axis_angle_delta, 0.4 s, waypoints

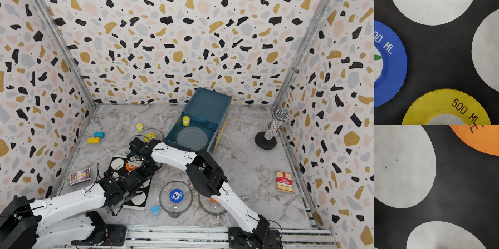R 227 173 16, -21 34 -92, 76 -53 -37, 0. L 150 258 18, 34 26 -90, 59 -81 -1, 85. Camera -139 -43 866, 64 1 -77, 2 -100 0

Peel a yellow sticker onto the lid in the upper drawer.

right position: -0.1 -0.3 -1.2; rotation: -0.86 0.40 -0.32 1.6
left position: 0.1 -0.2 -0.4; rotation: -0.60 -0.79 -0.13 0.5; gripper: 8.6
